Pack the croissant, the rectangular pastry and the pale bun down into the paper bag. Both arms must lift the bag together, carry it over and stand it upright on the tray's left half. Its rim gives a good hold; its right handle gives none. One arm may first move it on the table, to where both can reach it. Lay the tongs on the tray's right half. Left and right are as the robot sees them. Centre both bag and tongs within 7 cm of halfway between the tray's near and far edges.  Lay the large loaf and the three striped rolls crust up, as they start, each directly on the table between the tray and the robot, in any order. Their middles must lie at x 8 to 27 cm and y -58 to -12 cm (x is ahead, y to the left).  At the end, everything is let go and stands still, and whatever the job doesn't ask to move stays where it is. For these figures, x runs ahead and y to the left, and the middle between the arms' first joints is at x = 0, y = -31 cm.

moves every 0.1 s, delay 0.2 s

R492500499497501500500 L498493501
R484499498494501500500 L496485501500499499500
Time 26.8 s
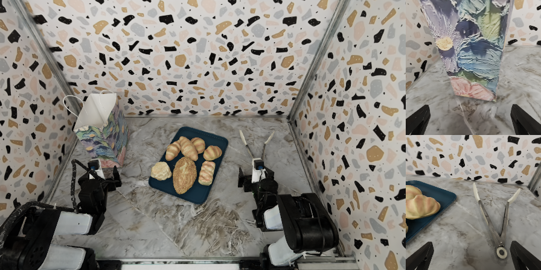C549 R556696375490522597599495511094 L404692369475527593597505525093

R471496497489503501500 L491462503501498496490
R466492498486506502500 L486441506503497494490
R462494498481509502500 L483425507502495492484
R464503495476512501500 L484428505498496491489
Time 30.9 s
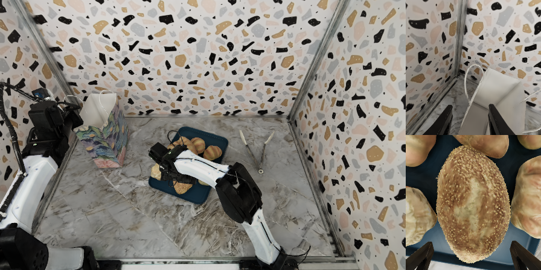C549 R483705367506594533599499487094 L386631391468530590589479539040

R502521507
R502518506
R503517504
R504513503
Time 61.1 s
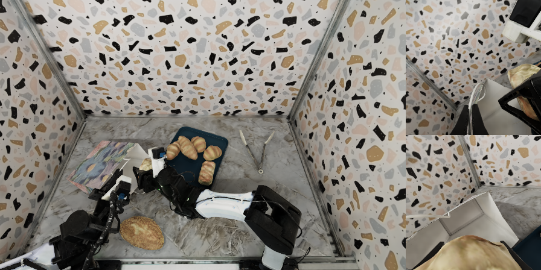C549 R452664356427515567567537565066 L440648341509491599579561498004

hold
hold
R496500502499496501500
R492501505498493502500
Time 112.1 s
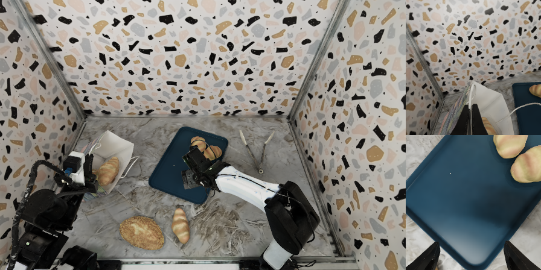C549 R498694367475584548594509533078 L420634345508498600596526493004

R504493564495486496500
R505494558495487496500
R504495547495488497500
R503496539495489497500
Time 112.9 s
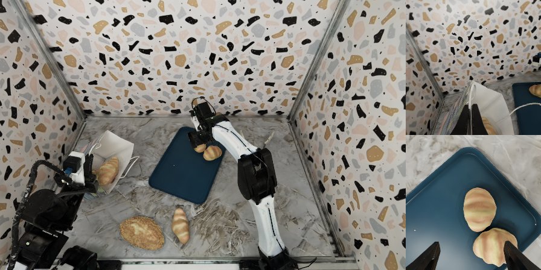C549 R502692411476588542589502546078 L420634345508498600596526493004

R503501503494495499500
R501501494494496500500
R500500490495496501500
R498497493497497502500
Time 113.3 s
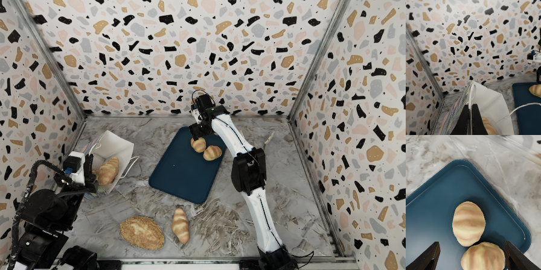C549 R503692419477589540588500548078 L420634345508498600596526493004

R497495496498497502500
R497495497498498502500
R497495498499498502500
R498499498
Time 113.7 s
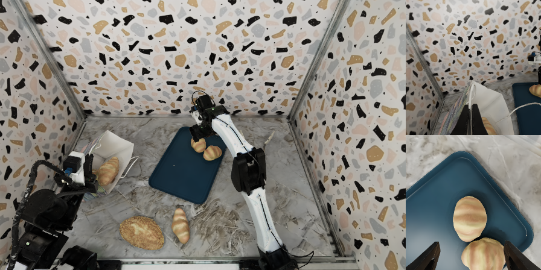C549 R503692417477590537587501550078 L420634345508498600596526493004

R500502498
R501502499
R501502499
R501502500
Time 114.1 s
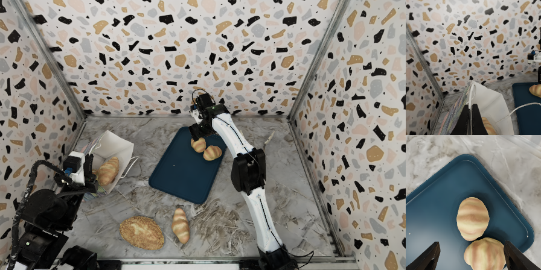C549 R502691416475590536586503551078 L420634345508498600596526493004

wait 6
R499507502500500500505
R497512505500499500505
R493524512501498500507
R489533518502497500500
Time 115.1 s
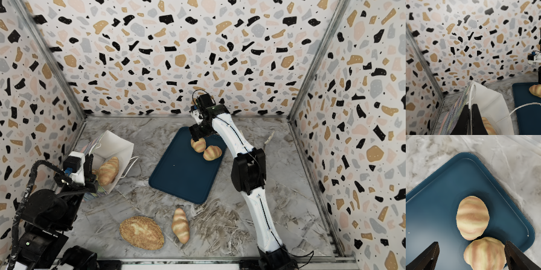C549 R503692416476590535586503551081 L420634345508498600596526493004

R489538518502497500500
R490536516504497501500
R491523513505498502495
R492516510506499503495
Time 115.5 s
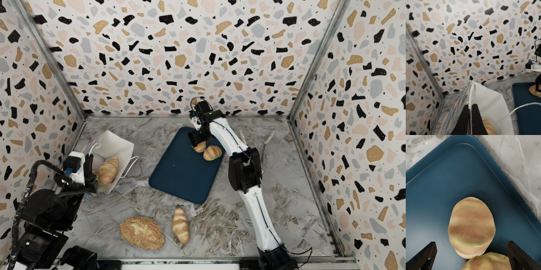C549 R502706418477592531585503553086 L420634345508498600596526493004

R492507511507499503495
R492506509506499503495
R492497510506499503495
R492494509506499503495
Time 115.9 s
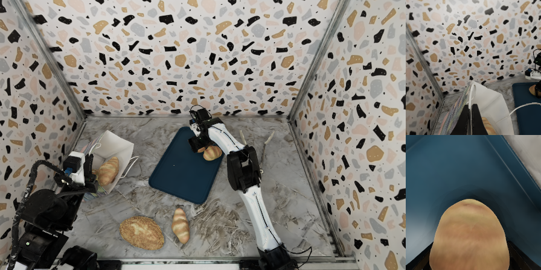C549 R502716419478593530585503553080 L420634345508498600596526493004

R493494506504499502495
R494494504503499502495
R495493503503499502495
R495493503503499502495
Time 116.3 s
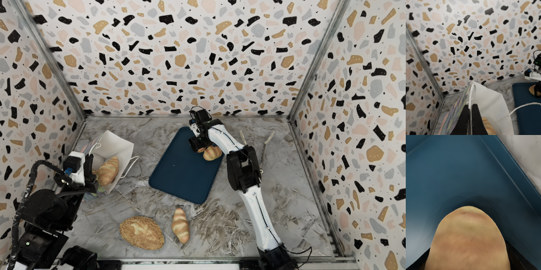C549 R501717420476591533584503553074 L420634345508498600596526493004

R495493502503499502495
R496493501502499501495
R496493499501500501495
R497493498500500501495
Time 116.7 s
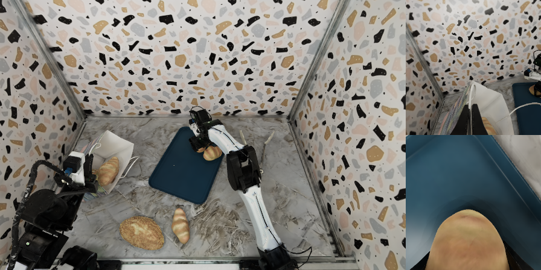C549 R501717421476591535584502554067 L420634345508498600596526493004

R497493498500500501495
R498493499500500501495
R498488499500500501495
R499483499500500501495
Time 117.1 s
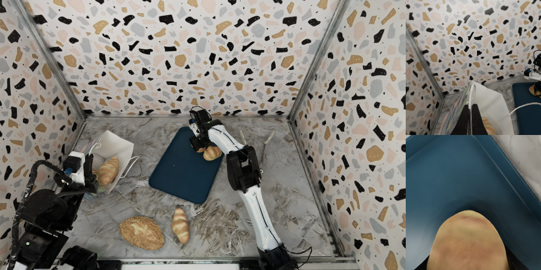C549 R500717421475590535584502554061 L420634345508498600596526493004

R499470500501500501495
R499456501502500501495
R498443504505500502495
R498436505506500502495
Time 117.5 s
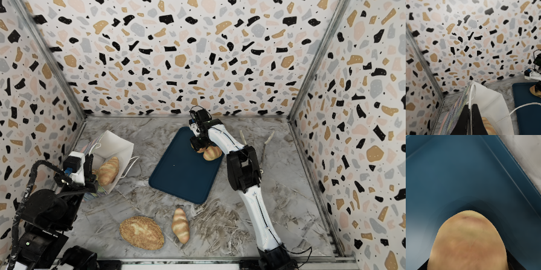C549 R501715420476591532584503554057 L420634345508498600596526493004

R499447502505500502508
R500457501504500501500
R501478499
R501487499
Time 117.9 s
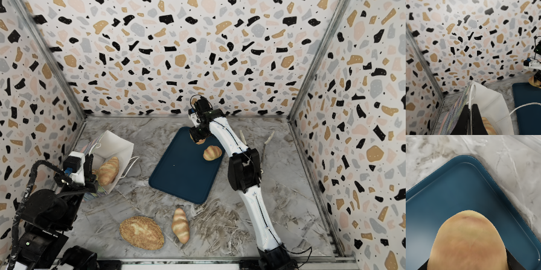C549 R500700422473589537584503554057 L420634345508498600596526493004

R501495501
R501500502
R500499504
R500499504
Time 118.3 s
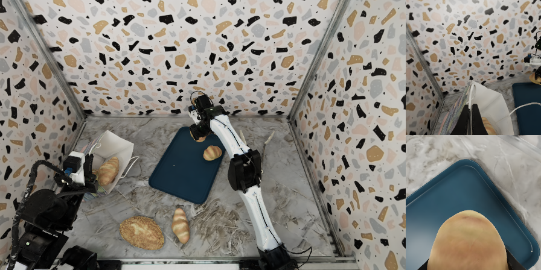C549 R500696421473589537584503554057 L420634345508498600596526493004

R499499504
R500504504
R500505503
R500504503
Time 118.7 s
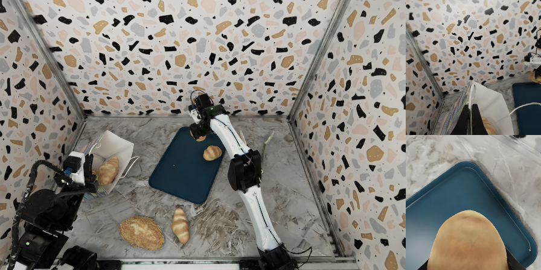C549 R500694421473589537584503554057 L420634345508498600596526493004

R500504503
R500503503
R500500503
R500498502
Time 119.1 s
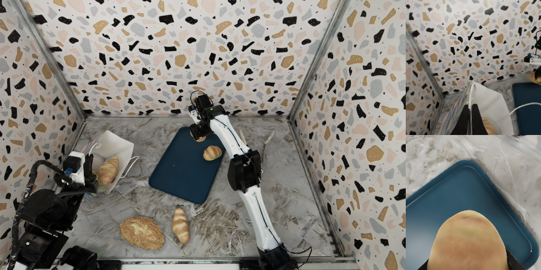C549 R500695421473589537584503554057 L420634345508498600596526493004

R500498501
hold
hold
hold
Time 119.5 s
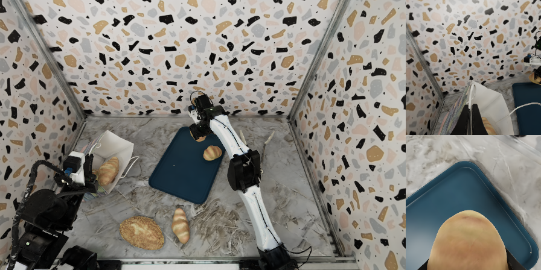C549 R500696422474589538584502554057 L420634345508498600596526493004

hold
hold
hold
R500498499
R500496500
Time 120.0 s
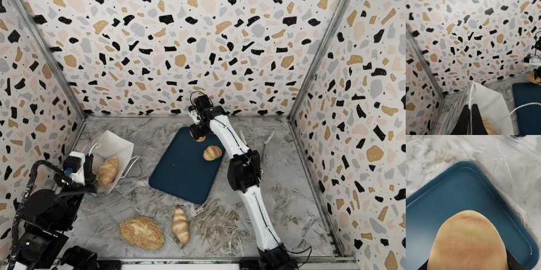C549 R500696422474589538584502554057 L420634345508498600596526493004

R500495500
R500495500
R501496492
R501497485
R503496473
R500483471505499503500
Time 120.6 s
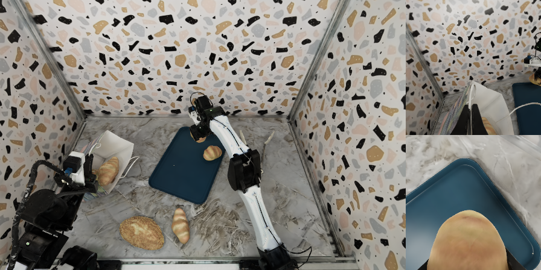C549 R501699420475590535584502554057 L420634345508498600596526493004

R497476469508498504500
R496475468509498505500
R497482461508499504500
R499489453506499504500
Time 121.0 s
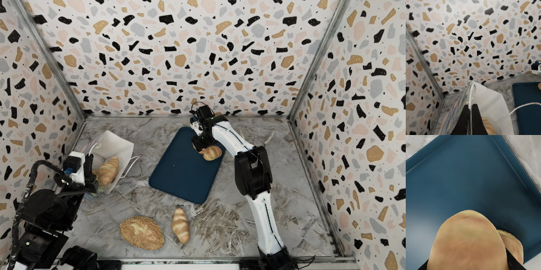C549 R503701406476592531583503556057 L420634345508498600596526493004

R501493441505499503500
R502493434505498503500
R503492430505498503500
R503492430505499504500
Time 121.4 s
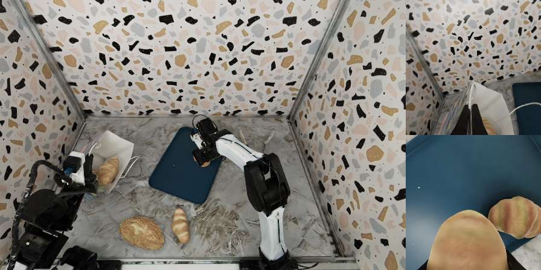C549 R505700387475592531581502558057 L420634345508498600596526493003

R503495430504499503500
R504499428503500503500
R505502427502500502500
R507504425501501502500
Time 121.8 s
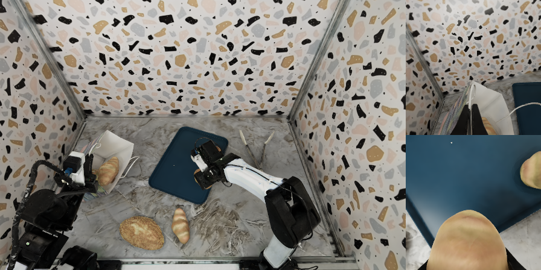C549 R507699360472591532578502563057 L420634345508498600596526493003

R508504426501501501500
R510506426
R512517440499503499500
R514528455498505498500
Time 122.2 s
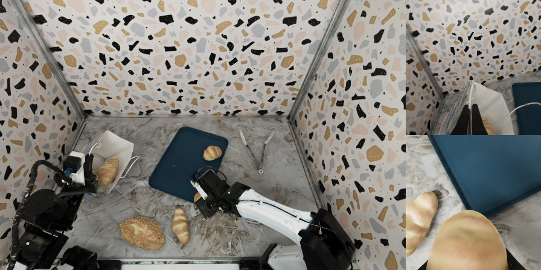C549 R508699334467589532574502568057 L420634345508498600596526493003

R513536478498507497500
R509537494499507498500
R502528503501506500500
R498524505501504501500
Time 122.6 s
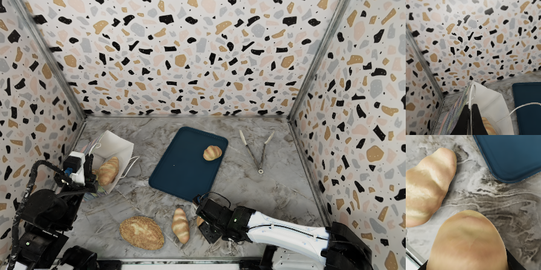C549 R511707319469590530573502568057 L420634345508498600596526493003

R497518505501503501500
R498514504501502501500
R499510503
R501508502
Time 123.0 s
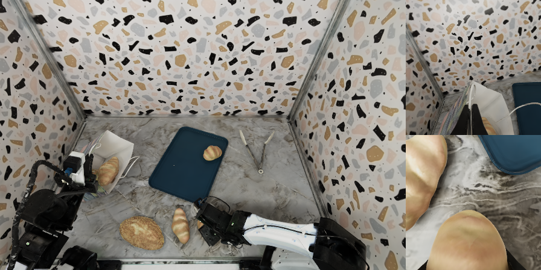C549 R511713319470590531575503566057 L420634345508498600596526493003

R502507501500502499524
R503507501500502499524
R504508500500502498515
R505508500
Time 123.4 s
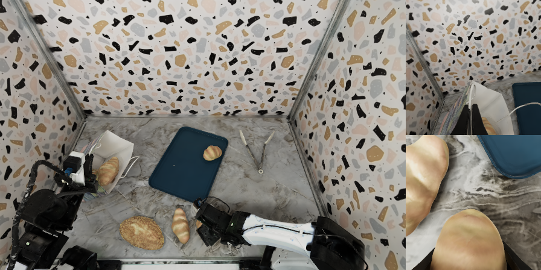C549 R510713320468589532575503566072 L420634345508498600596526493003

R505507500
R503504500
hold
hold
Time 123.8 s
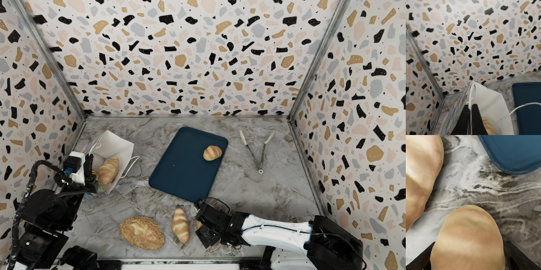C549 R511715320470590532576502565080 L420634345508498600596526493003

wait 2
R501493498
R502485497
R505466495
R505447494
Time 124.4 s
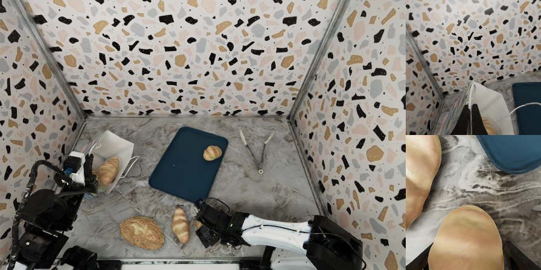C549 R511715320470590532576502565080 L420634345508498600596526493003

R503437505501497501500
R507440514500494499500
R513464536499486494500
R515482553499479493500
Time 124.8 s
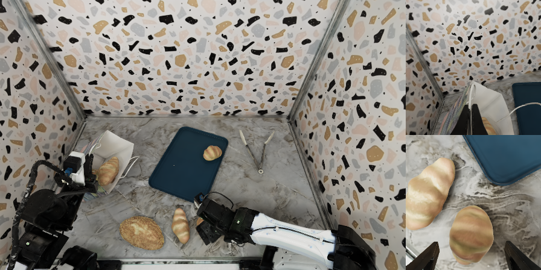C549 R511700321467588534576503565080 L420634345508498600596526493003

R511493565499471493500
R503493568500464495500
R496486572503460499505
R494484575505458501505
